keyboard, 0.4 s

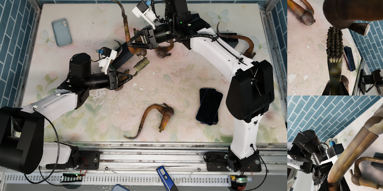R -52 608 407, -95 27 -15, 8 69 72, 17. L -67 716 329, 89 35 28, 44 -79 -42, 14. Camera 843, -1 94 34, 100 1 0

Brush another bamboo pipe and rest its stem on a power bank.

R> a16 f1 s16 q3 x17 L> f1 s1 x14
